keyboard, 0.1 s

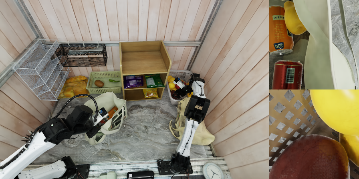R 354 818 649, -41 85 34, 77 12 63, 87. L -187 652 296, 39 81 45, 63 12 -77, 4. Camera 879, 0 77 64, 100 0 0

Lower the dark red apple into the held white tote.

R> a1 f3 w2 x1 L> x4
